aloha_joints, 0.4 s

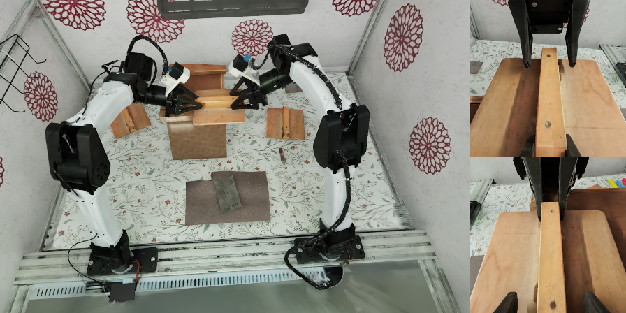R joints 14 118 117 -71 -61 -61, 390 -51 258, -5 88 -48, 99 0 -10, 51. L joints -12 112 97 -46 69 54, 390 61 249, -3 -95 -31, -100 1 7, 19. Camera -186 -29 861, 53 -2 -85, -6 -100 -2
[-0.206, 1.960, 1.693, -0.798, 1.208, 0.950, 0.21, 0.244, 2.067, 2.034, -1.236, -1.057, -1.072, 0.54]

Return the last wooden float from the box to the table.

[-0.205, 1.960, 1.693, -0.799, 1.207, 0.950, 0.00, 0.264, 2.015, 1.932, -1.104, -1.039, -1.018, 0.54]
